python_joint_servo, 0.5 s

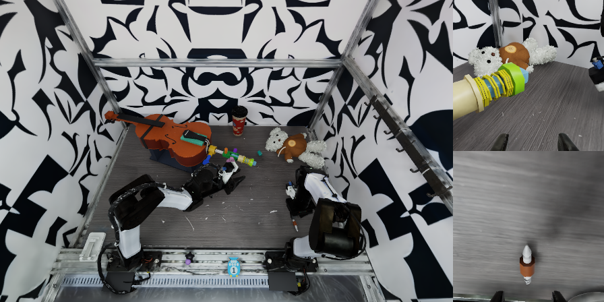R joints -11 83 48 -68 5 -20, 166 -350 56, -22 -5 -97, 17 -99 1, 32. L joints -49 110 48 56 10 2, 310 -108 156, 50 -86 -12, -87 -50 -1, 35. Camera -137 -39 897, 61 -1 -79, 0 -100 1
right.servo_j([-0.186, 1.444, 0.843, -1.190, 0.088, -0.347])
right.gripper.move(0.032)
left.servo_j([-0.858, 1.911, 0.844, 0.972, 0.181, 0.034])
left.gripper.move(0.035)

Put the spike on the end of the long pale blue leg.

right.servo_j([-0.187, 1.447, 0.845, -1.212, 0.089, -0.343])
right.gripper.move(0.031)
